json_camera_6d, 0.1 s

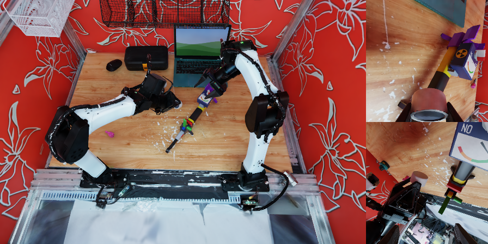R 79 -129 811, -69 47 55, 68 69 26, 62. L -35 -82 876, 59 1 81, 76 -34 -55, 40. Camera 869, 1 -46 -89
{"right": {"position": [0.079, -0.129, 0.811], "rotation": [0.254, -0.551, 0.795, 0.678, 0.688, 0.261], "gripper": 0.062}, "left": {"position": [-0.035, -0.082, 0.876], "rotation": [-0.270, -0.941, 0.205, 0.764, -0.339, -0.549], "gripper": 0.040}}

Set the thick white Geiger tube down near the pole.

{"right": {"position": [0.079, -0.129, 0.810], "rotation": [0.253, -0.551, 0.795, 0.677, 0.688, 0.261], "gripper": 0.062}, "left": {"position": [-0.063, -0.054, 0.894], "rotation": [-0.242, -0.888, 0.391, 0.870, -0.378, -0.318], "gripper": 0.035}}
